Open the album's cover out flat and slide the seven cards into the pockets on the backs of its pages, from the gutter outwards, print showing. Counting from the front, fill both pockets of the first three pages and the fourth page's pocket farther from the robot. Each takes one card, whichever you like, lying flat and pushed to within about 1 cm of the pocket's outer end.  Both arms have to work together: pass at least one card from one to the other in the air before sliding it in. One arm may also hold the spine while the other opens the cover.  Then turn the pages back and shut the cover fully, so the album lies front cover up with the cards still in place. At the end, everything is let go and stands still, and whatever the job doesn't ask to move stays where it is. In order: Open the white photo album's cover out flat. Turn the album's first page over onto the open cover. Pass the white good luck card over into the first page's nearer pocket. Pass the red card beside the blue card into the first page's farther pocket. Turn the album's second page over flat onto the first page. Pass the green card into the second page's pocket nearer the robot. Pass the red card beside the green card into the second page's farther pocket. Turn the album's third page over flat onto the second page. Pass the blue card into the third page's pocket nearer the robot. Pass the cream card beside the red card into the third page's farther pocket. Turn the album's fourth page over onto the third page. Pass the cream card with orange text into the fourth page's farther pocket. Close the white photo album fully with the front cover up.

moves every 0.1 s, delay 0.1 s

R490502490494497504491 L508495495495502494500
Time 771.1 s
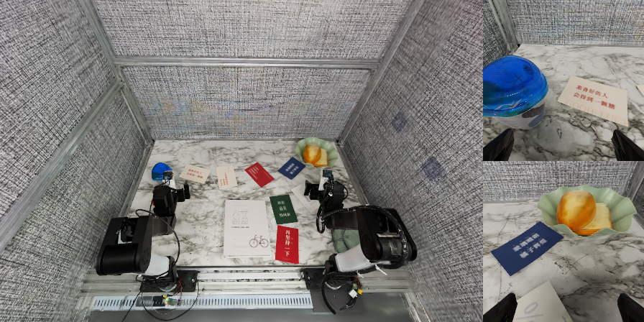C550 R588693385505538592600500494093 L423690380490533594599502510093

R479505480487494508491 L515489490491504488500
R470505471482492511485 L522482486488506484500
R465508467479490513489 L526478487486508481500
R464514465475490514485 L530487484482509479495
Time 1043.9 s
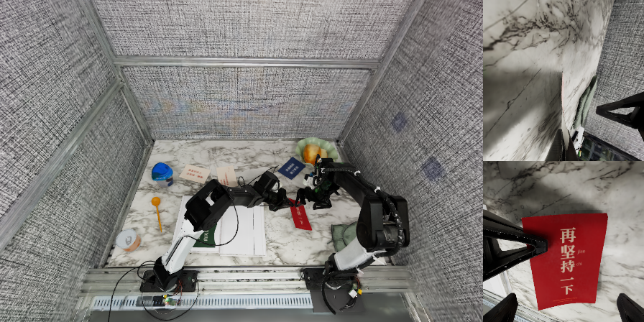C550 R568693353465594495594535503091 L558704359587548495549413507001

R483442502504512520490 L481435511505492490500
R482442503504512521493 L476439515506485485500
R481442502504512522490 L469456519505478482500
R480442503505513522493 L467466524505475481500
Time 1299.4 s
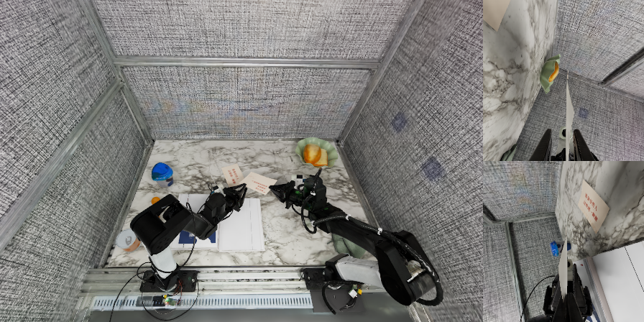C550 R529673364424531558519594473001 L503681368562511578483406528021

R488503497501491498500 L464499476497506510500
R487503497501490498500 L467506481495507512500
R484502495503487498500 L466518479492509517500
R482503492503486498500 L468530475489512521500
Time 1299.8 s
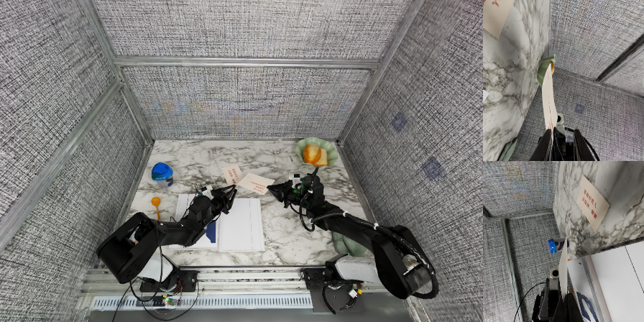C550 R526674365422533554521594473001 L492674363563511577485405526021

R483503491503486498500 L471534474488511520500
R483502491503486498500 L470534471488513520494
R482501491504485498500 L469537468486514521494
R484502492503486498500 L472535471487513519500
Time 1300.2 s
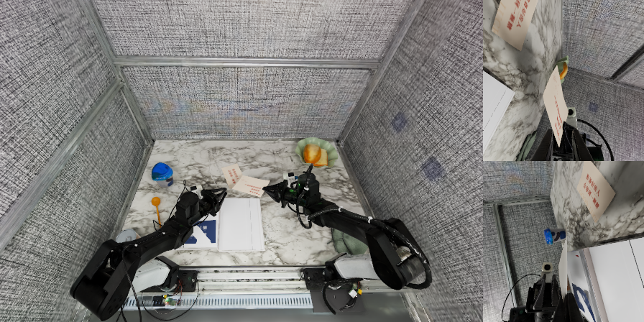C550 R521675363417533545525594477001 L481676360565524572500405531017

R483505490502485498500 L472532469487514519500
R483506489501484498500 L471529468487515519500
R485507489501486498500 L474521472489514516500
R484507489501485497500 L474517469490515516495
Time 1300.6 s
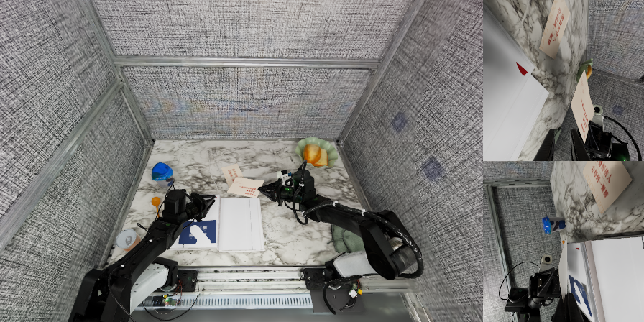C550 R516675363412533535529594483001 L468682355563543565520411540015

R484508488501485497500 L473519466489517517495
R485507489501486497500 L475517468491514514500
R485509488500485497500 L474516466491515514500
R485509487500485497500 L473517463490517515500
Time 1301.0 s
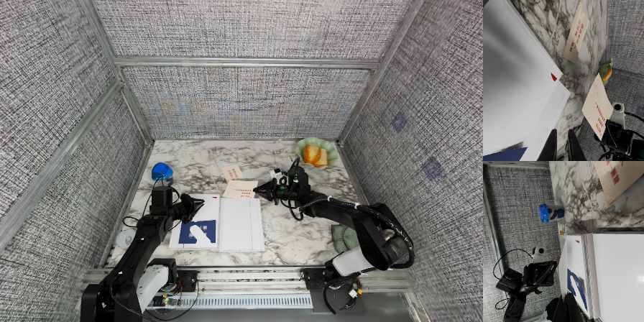C550 R511676362410534526532594488001 L459684351560556557535417544011

R487509489500486497500 L476513468491515513500
R486509487500485497500 L476512466491516513500
R486510487500484497500 L475513463490517513500
R487509487499486498500 L477511467491514511500
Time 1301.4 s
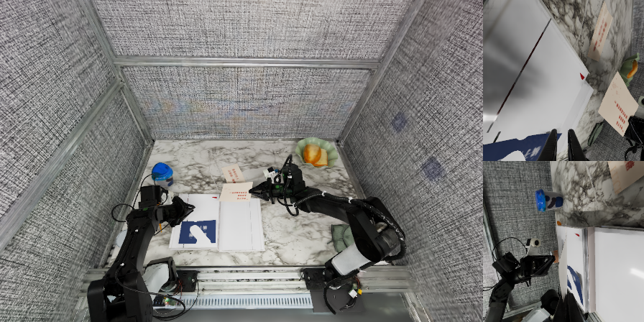C550 R507677361408536516535593494001 L448687346555568548550427546011

R487510486499485497500 L476510467491515512490
R486510486499484497500 L473511465490516514490
R488509487499486497500 L475510468491513512500
R494508487498490498500 L487520473493511508500
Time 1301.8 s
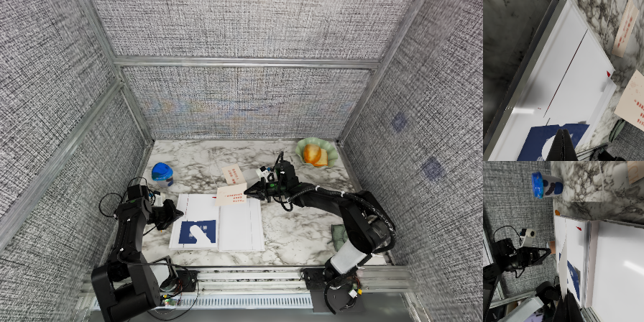C550 R501678360408538504538593500001 L436690340548579537565439546000

R500508487497493499500 L500531477495509504500
R501507490497495499500 L504535482495506501500
R501506492498496499500 L502535485495504499500
R501506493498496499500 L499528490497502500500
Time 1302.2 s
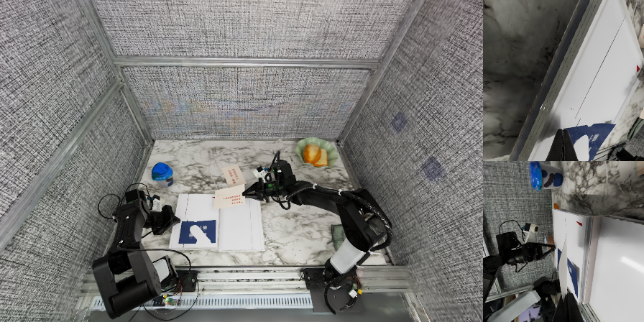C550 R500679358408539502539592501001 L435697337548582532569442543000

R501505493498497500500 L498525492
R501504494498497500500 L500519491
R501506496 L501517490
R501509497 L501516489498502499500
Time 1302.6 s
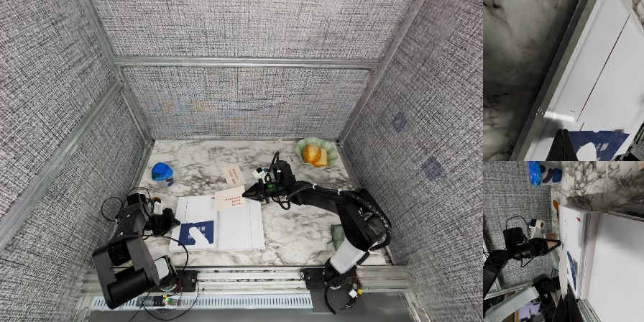C550 R500679357408539499539592502001 L433703337547582532570443543000

R501510498 L503515488497501498500
R501510499 L504512487496501498500
R501511499 L505509486496501498500
R502511499 L505507486495501498500
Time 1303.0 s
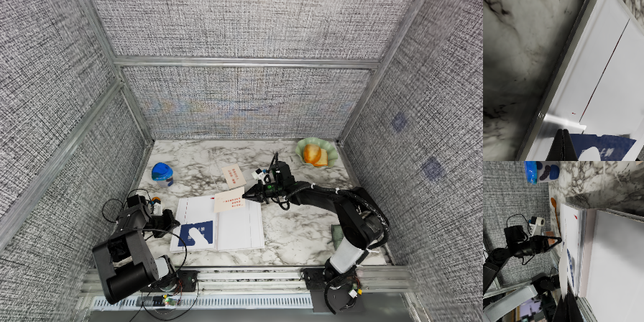C550 R500681357408539497539592501001 L432706337547582533571443542000

R502513498 L506508484495501498500
R502512499 L506508484494501498500
R502509499 L506508484494501498500
R501507499 L506507484494501498500
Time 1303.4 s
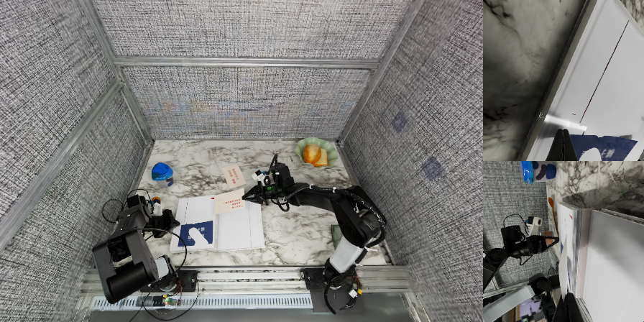C550 R500684357408539497539592500001 L432706338546582533571443542000

R502504499 L506507484494501498500
R502504499 L507507484494501498500
R502504499 L507506484494501498500
R502505499 L506505486495501498500
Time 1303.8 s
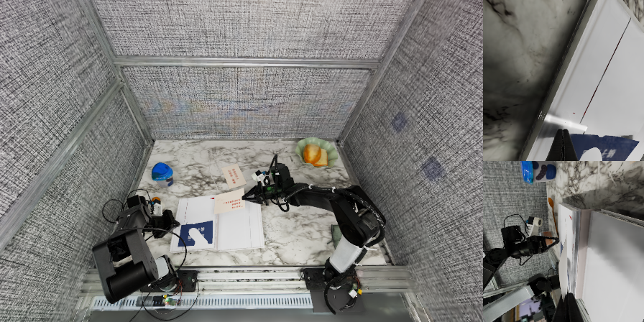C550 R500684357408539497539592501001 L432707337546583533571444542000

R502504499 L505504488496501498500
R501502500 L505504488496501498500
L505504489495500498500
L505504489495500499500
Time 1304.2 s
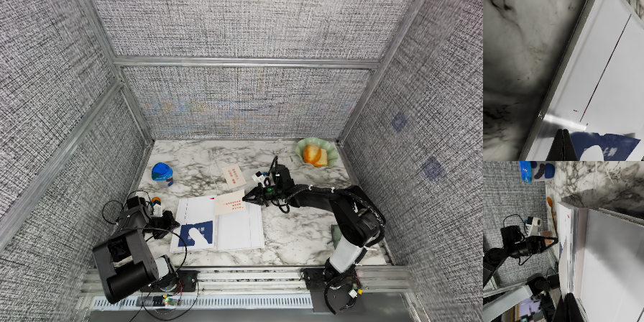C550 R501685356408539497539592501001 L432707336547582533571443541000

L505503490495500499500
L504503491495500499500
L503503492496500498500
L502503494496500499500
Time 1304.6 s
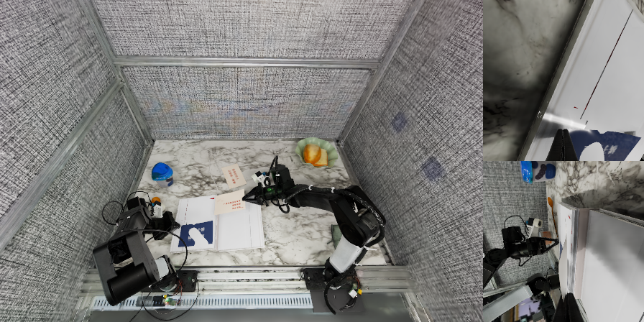C550 R500685357408539498539592502001 L432707336547582532571443542000

L503503494496500499500
L503503494496500499500
L502503494496499499500
L502503494496499499500
L502503494496500499500
L502503494496500499500
L502503494496499499500
L502503494496500499500
L502503494496500499500
R498502499 L501504495497500500500
R496503499 L499504496498500501500
R496505499 L499504496
R496506499 L500504495
R497506499 L500504495
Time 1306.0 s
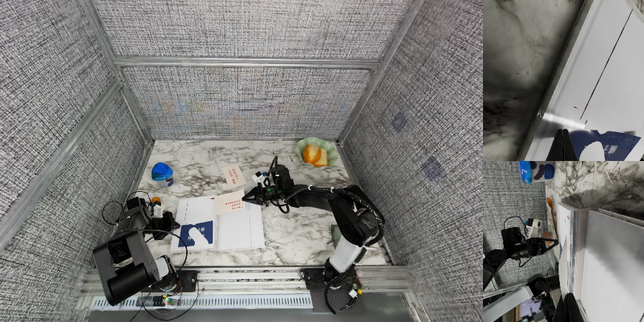C550 R500686357408539497539592500001 L433707336547582532571443541000

R498506499 L500504496
R499506500 L500504496
R500506500 L500504496
R500505500 L500504496
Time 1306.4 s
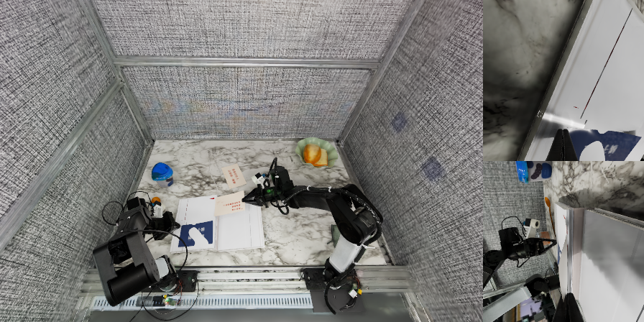C550 R500688356408539497539592500001 L433707335547582532571443541000

R501506500 L500504496
R501507500 L500504496
R501508500 L500504496
R501507499 L500504496
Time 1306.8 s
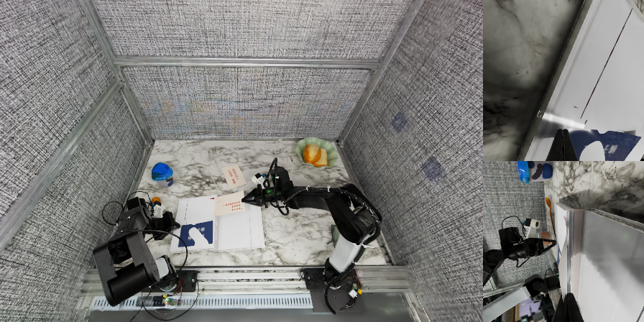C550 R500688356408538498538593501001 L433707335547582532571443541000

R502507499 L500504496
R502506499 L499504496
R502506499 L499504496
R502506498 L500504496
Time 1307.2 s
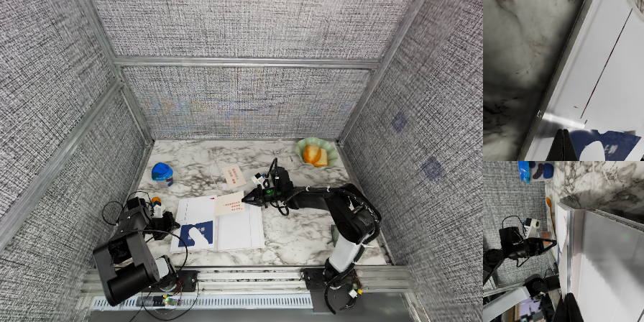C550 R500688356407537498537593502001 L433707335547582532571443541000

R502506499 L500504496
R501506499 L500504496
R501506499 L500504496
R501506499 L500504496
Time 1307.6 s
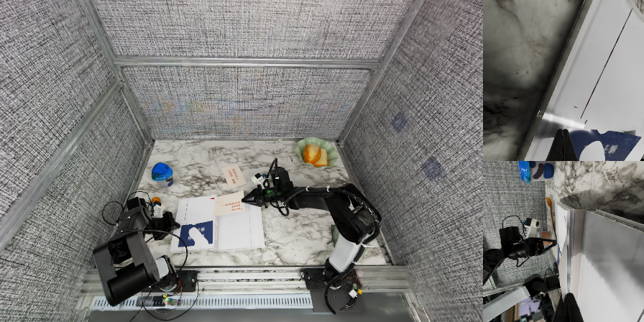C550 R500689356407537498537593502001 L433707335547582532571443541000

R502505499 L500504496
R502505499 L499504496
R502505498 L499504496
R501505498 L500504496
R501504498 L500504496
R502504499 L500504496
R502504499 L500504496
R501504499 L500504496
R501504499 L500504496
R501503499 L499504496
R501503500 L499504496
R501502500 L500504496
R501502500 L500504496
R500502499 L500504496
R500502500 L500504496
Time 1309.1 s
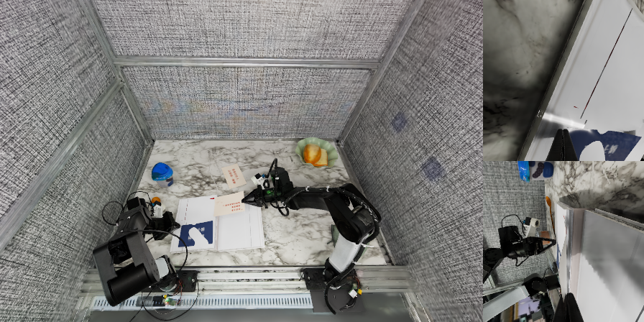C550 R500689356407537497537593502001 L433707335547582532571443541000

L500504496
L500504496
L499504496
R501501500 L499504496
R502502501 L500504496
R502502501 L500504496
R501502500 L500504496
R499502499 L500504496
R497502500 L500504496
R495502500 L500504496
R493502501 L499504496
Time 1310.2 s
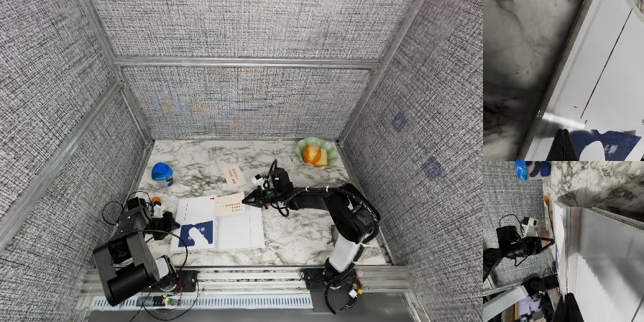C550 R500690356408538497538593501001 L433707335547582532571443541000

R491501502 L500504496
R489500502 L500504496
R487498502 L500504496
R486496503 L499504496
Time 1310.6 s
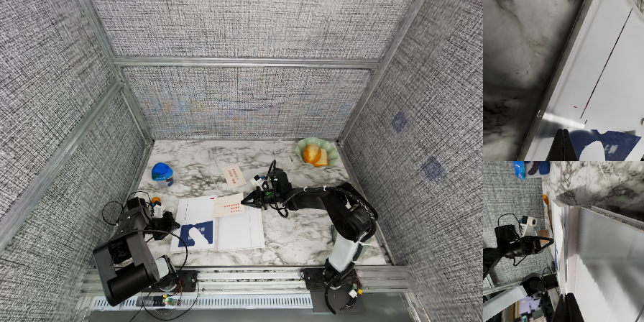C550 R499691355408538496538593502001 L433707335547582532571443541000

R487495504 L499504496
R487495506 L500504496
R487494506 L500504496
R488494507 L500504496
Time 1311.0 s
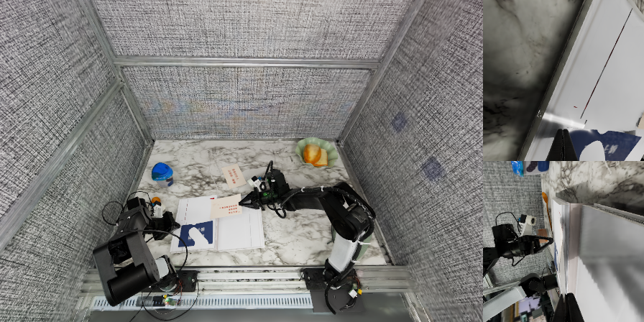C550 R497692354408538495538592502001 L433707335547582532571443541000

R491494507 L500504496
R493494507 L500504496
R494494507 L500504496
R494494507 L499504496
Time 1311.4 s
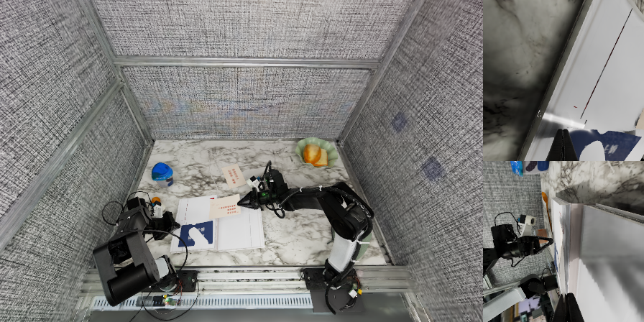C550 R495692354408539495539592502001 L433707335547582532571443541000

R495494506 L500504496
R497494506 L500504496
R499494505 L500504496
R499495504 L499504496
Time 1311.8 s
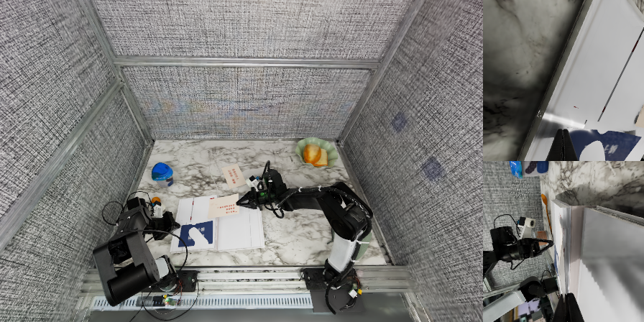C550 R494692355408540496540592501001 L433707335547582532571443541000

R500495503 L499504496
R499495502 L500504496
R499495501 L500504496
R499495500 L500504496
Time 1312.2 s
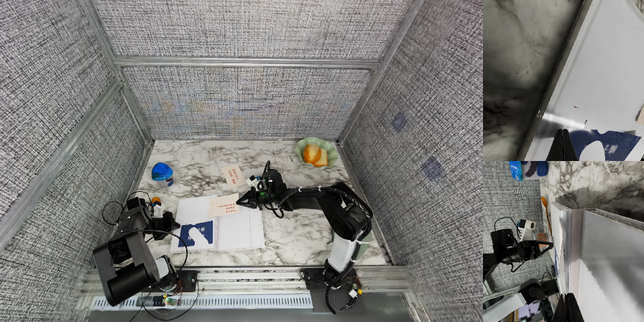C550 R494692356408540497540592500001 L433707335547582532571443541000

R499495500 L500504496
R499496499 L500504496
R499496499 L500504496
R499496499 L499504496
R499496499 L499504496
R499496499 L500504496
R499496499 L500504496
R499496499 L500504496
R499497499 L500504496
R499497499 L500504496
R499497500 L500504496
R499497500 L500504496
R499497500 L500504496
R499498499 L499504496
R499498500 L499504496
R500498500 L500504496
L500504496
L500504496
L500504496
L500504496
L499504496
R498494499500499500517 L499504496
R496490499500499500517 L500504496
R494491500500500492531 L500504496
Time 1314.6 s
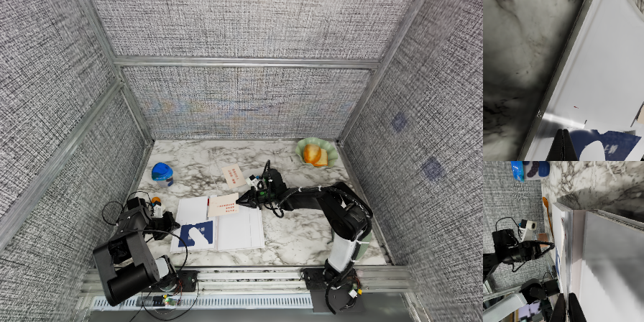C550 R494691356408539497539592500016 L433707335547582532571443541000

R494493500501500485520 L500504496
R496501498501500478511 L500504496
R501511496502500473500 L500504496
R508520494501501470500 L500504496
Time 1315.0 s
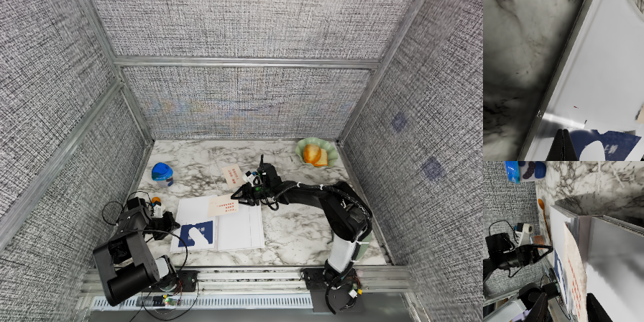C550 R490688358414551497551586502035 L433707335547582532571443541000

R511526494500502468500 L499504496
R512530494499502467500 L499504496
R513533494498501466500 L500504496
R514531493498501465500 L500504496
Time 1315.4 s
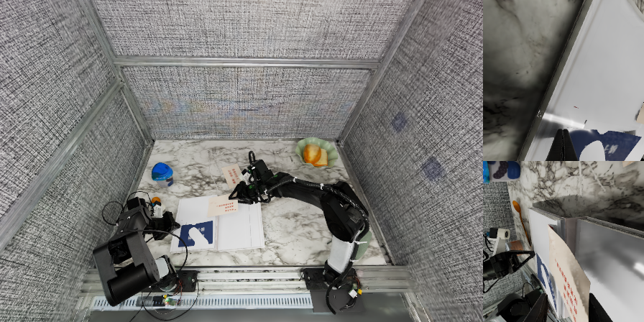C550 R489691358430571499571570503035 L433707335547582532571443541000

R515526493498501465500 L500504496
R516520493499501470500 L500504496
R517517492499501475500 L500504496
R517517492498501482500 L500504496
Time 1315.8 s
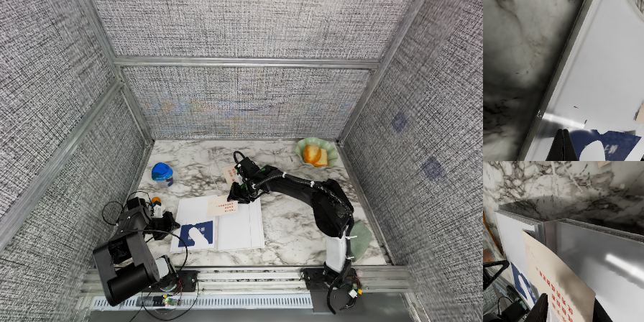C550 R489693358449586500586551503035 L433707335547582532571443541000

R513515493498500487500 L499504496
R504513494498500491500 L499504496
R495511495499500493500 L500504496
R485510494499499495500 L500504496
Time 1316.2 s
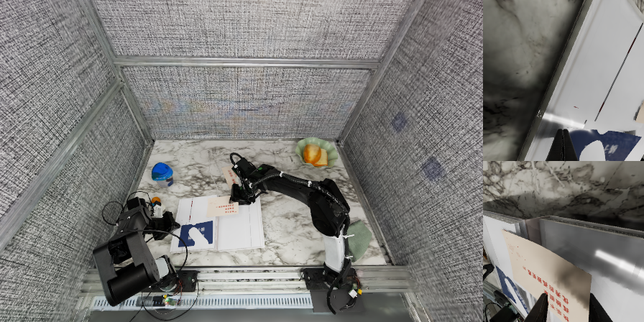C550 R490695357455589499589545502035 L433707335547582532571443541000

R481511494499500495500 L500504496
R479511494499501495500 L500504496
R479512494499502495500 L500504496
R479511495499502495500 L500504496
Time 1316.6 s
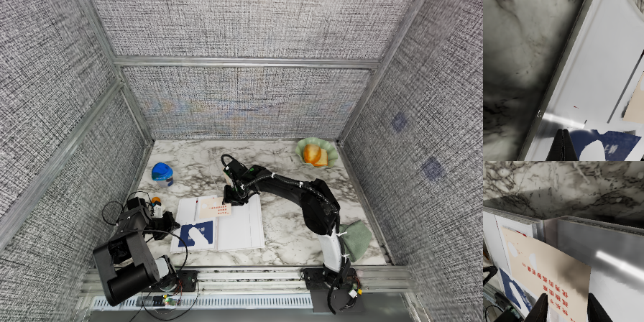C550 R481696356455590499589545505035 L433707335547582532571443541000

R481511495499502495500 L499504496
R488511496498502495500 L499504496
R492511496498502495500 L500504496
R495511496498503495500 L500504496
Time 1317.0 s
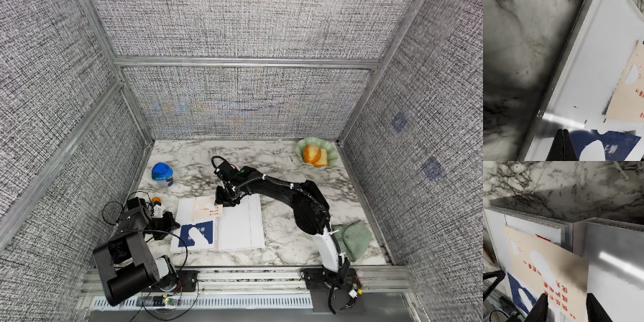C550 R474697355455589499589545505035 L433707335547582532571443541000

R494510496499502495500 L500504496
R495510495499502495500 L500504496
R495510495499502495500 L500504496
R496510496499502495500 L500504496
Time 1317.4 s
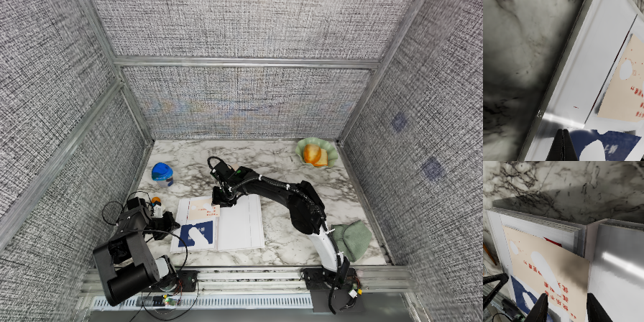C550 R471697355455590499589545504035 L433707335547582532571443541000

R498511497499502495500 L499504496
R499511497499501495500 L499504496
R500511496499501495500 L500504496
R501510496499501495500 L500504496
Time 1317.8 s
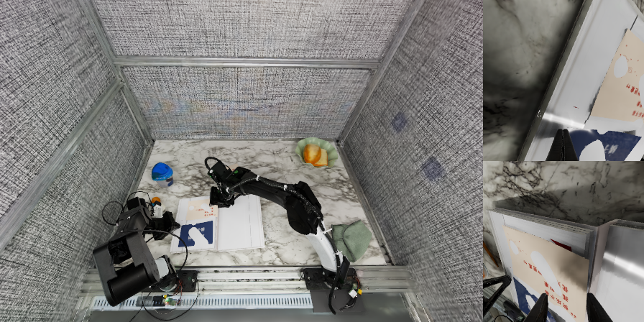C550 R469698355456590499590544504035 L433707335547582532571443541000

R503509496499501495500 L500504496
R504509497499501496500 L500504496
R504509497499501496500 L500504496
R504509497499501496500 L500504496
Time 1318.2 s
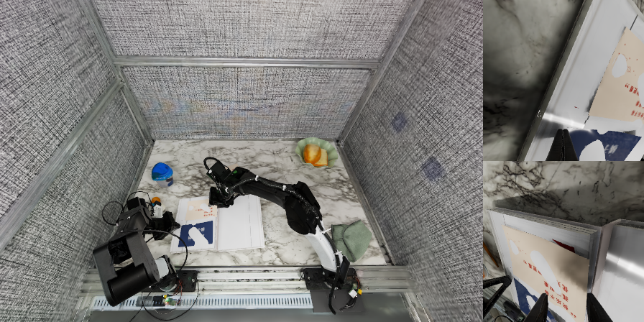C550 R468698355456590499590544504035 L433707335547582532571443541000

R504509497499501496500 L499504496
R503507498500501497500 L499504496
R502504499 L500504496
L500504496
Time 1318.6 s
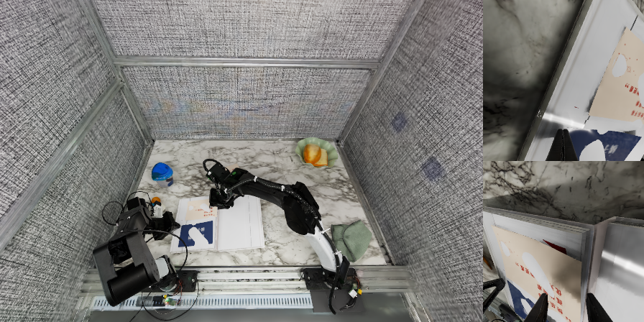C550 R469700354459591498591541503035 L433707335547582532571443541000

L500504496
L500504496
L500504496
L500504496
L499504496
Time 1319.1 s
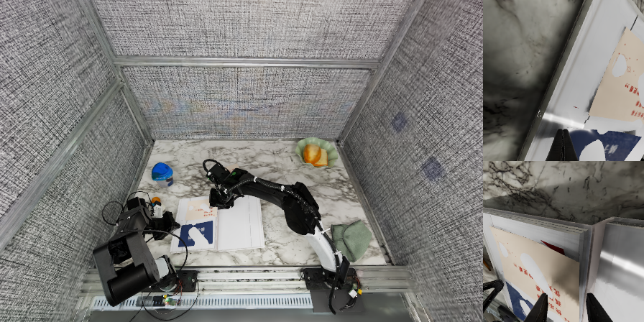C550 R469701354459591499591541503035 L433707335547582532571443541000

L499504496
R499497501 L500504496
R499497501 L500504496
R499497500 L500504496
